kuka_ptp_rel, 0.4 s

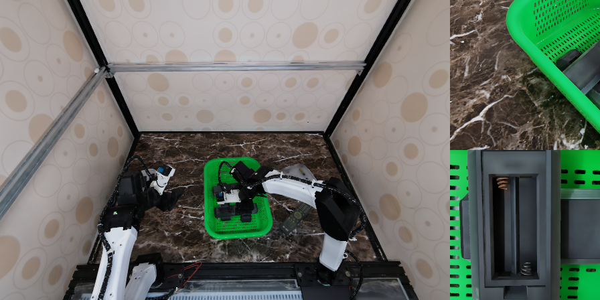R joints 46 107 75 -45 -13 -48, 245 5 73, -1 32 -95, 99 10 3, 65. L joints 7 45 44 -41 32 27, 248 244 223, 68 -46 -57, -57 -82 0, 72. Camera -129 65 881, 65 -1 -76, -1 -100 1

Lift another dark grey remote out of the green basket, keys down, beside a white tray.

R: PTP_REL {A1 0.05, A2 1.51, A3 -0.62, A4 1.29, A5 0.02, A6 -0.40}
R: GRIP(64.1)
L: PTP_REL {A1 0.00, A2 0.00, A3 0.00, A4 0.00, A5 -0.05, A6 0.00}
L: GRIP(72.7)
